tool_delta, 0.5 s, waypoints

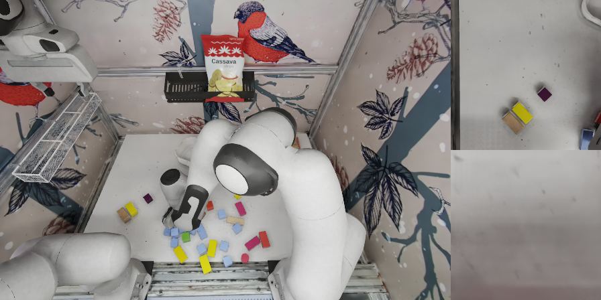R -190 865 378, 0 100 1, 48 0 88, 70. L -414 302 456, 0 100 -3, 100 0 -1, 78. Camera 881, 0 76 65, 100 0 0

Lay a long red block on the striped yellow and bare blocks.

R501501501500499500488 L500500500500500500501
